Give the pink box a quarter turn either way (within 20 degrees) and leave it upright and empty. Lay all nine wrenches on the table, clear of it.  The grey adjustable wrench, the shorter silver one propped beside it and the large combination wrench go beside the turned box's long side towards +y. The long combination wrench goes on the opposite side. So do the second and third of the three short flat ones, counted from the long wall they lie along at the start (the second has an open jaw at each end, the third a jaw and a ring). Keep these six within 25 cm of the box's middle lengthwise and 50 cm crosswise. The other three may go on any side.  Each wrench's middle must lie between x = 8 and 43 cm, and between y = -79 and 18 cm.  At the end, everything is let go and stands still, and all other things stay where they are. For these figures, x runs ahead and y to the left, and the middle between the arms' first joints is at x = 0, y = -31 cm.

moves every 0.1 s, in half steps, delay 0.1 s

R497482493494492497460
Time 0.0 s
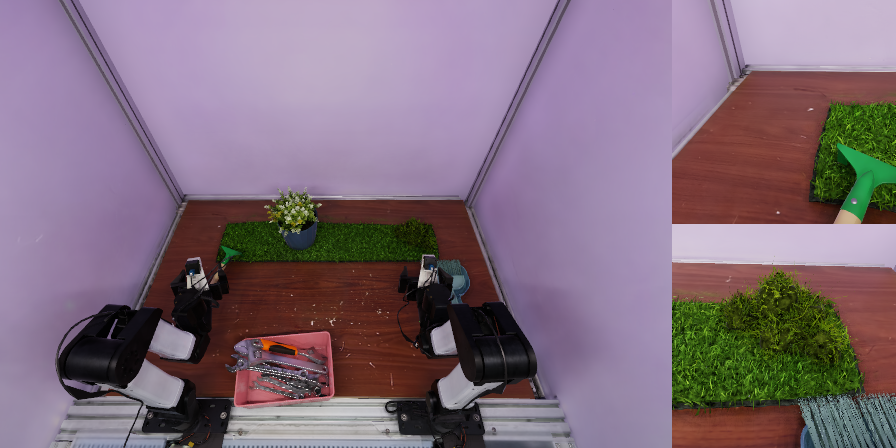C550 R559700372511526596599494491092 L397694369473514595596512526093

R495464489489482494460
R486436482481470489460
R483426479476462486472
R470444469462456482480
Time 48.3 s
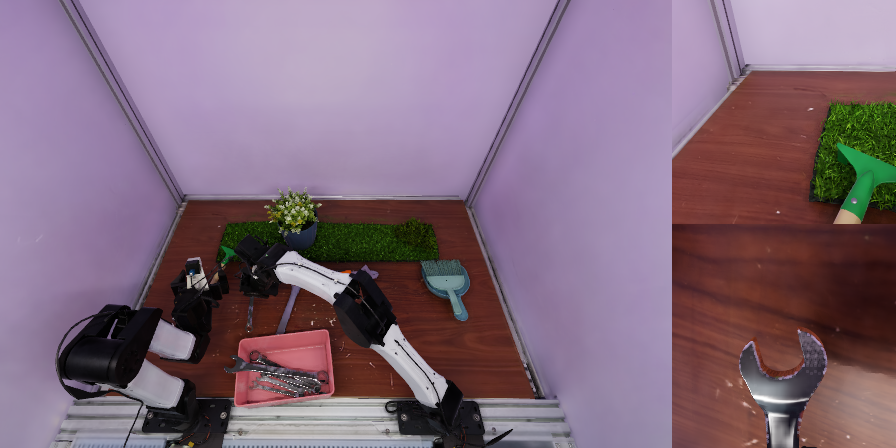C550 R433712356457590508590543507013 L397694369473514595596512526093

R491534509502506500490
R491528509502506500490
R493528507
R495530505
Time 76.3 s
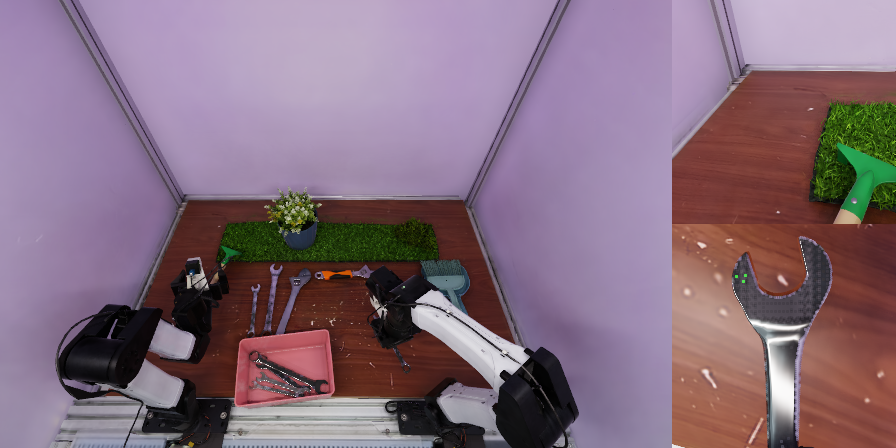C550 R533703321499600503594500534011 L397694369473514595596512526093

R565508513506510503490
R559510512506506501490
R564510517508508501490
R578516521508512501490
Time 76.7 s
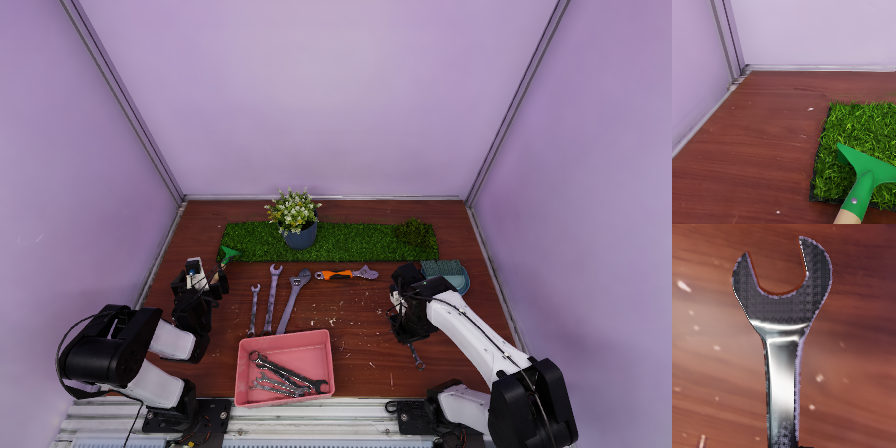C550 R544708324499600502597500525011 L397694369473514595596512526093

R560510517506508501490
R543520510506502501490
R529528508504500501490
R528534504
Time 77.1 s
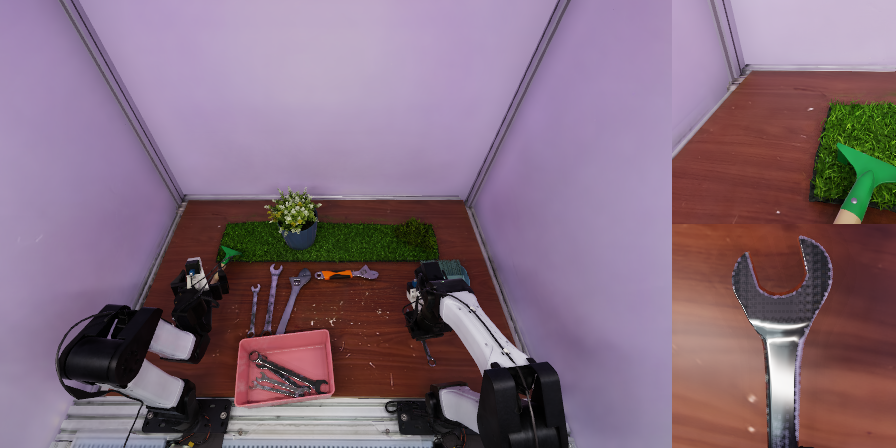C550 R553712326500600504598500518011 L397694369473514595596512526093

R523526505504502501490
R515520506506500501490
R507516505506500501490
R504514503
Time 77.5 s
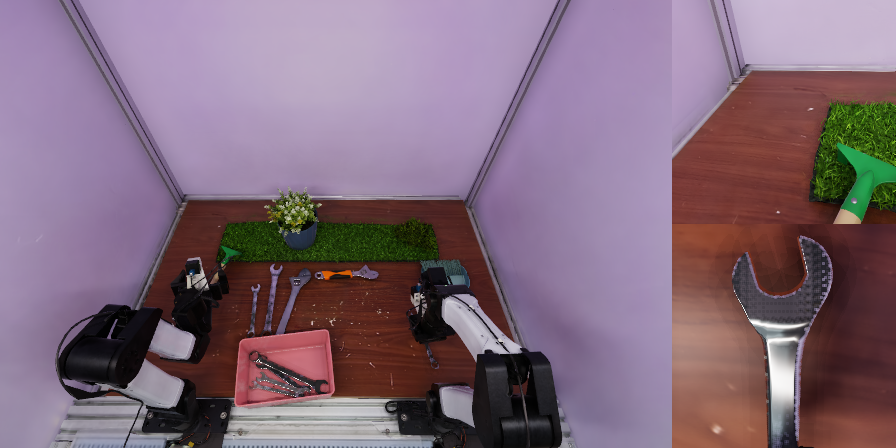C550 R556718326500600503599500517011 L397694369473514595596512526093

R504512501
R504510501
R504510499
R502510498
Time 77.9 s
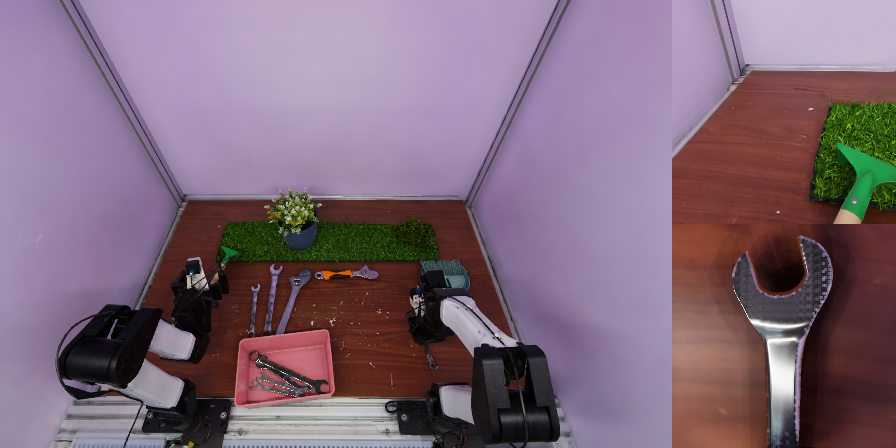C550 R556721326500600503598500517011 L397694369473514595596512526093

R502504498
R505498497
R503494494
R503494494
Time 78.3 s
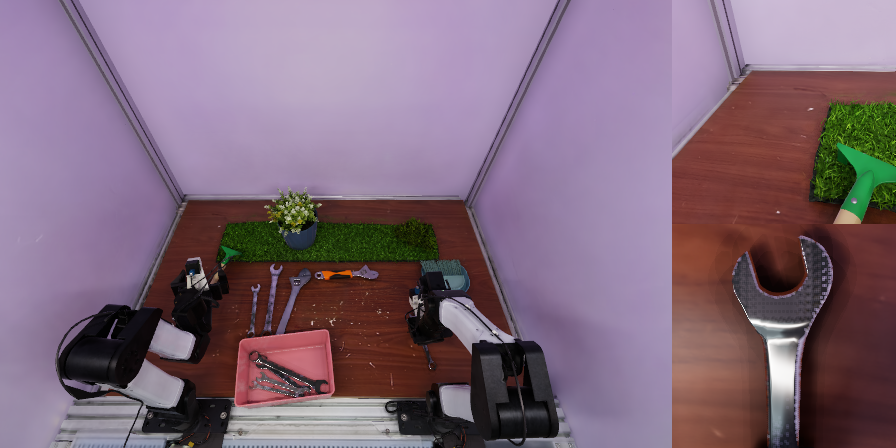C550 R555722327500600505598500517011 L397694369473514595596512526093

R503494492
R503494490
R503494492
R503494494
R501494496
R500496498
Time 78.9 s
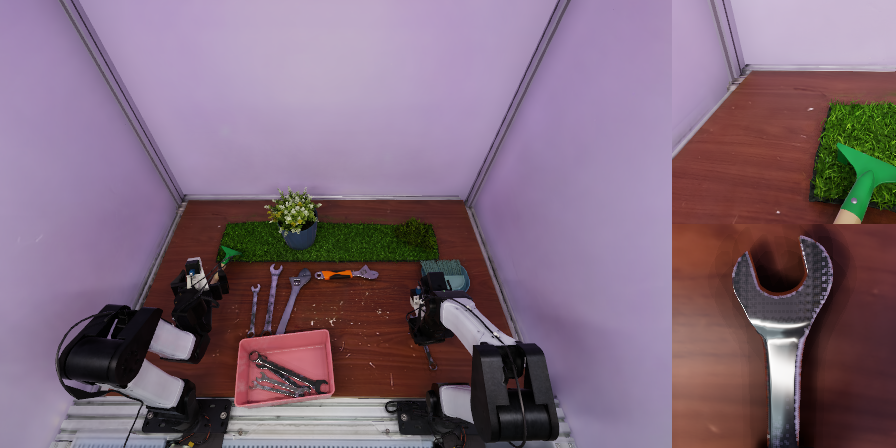C550 R556722327500600505599499517011 L397694369473514595596512526093

R498496498
hold
hold
hold
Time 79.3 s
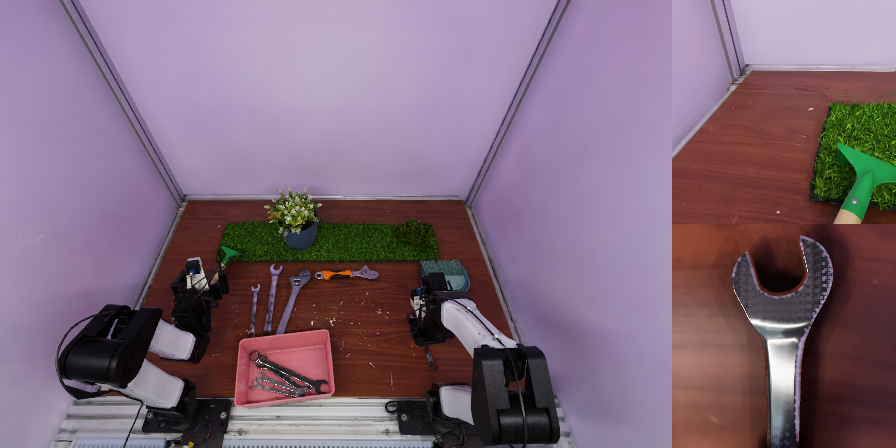C550 R556721326500600505599500517011 L397694369473514595596512526093

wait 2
R500500502502500500514
R500500502502500500507
R500500502502500500505
hold
